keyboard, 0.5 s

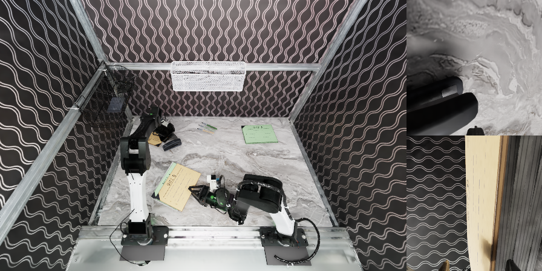R -51 815 306, -89 15 43, 14 99 -7, 44. L -163 801 629, 52 82 23, 74 -56 36, 0. Camera 879, 0 78 63, 100 0 0

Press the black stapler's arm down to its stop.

R> d4 f5 s2 k1 l1
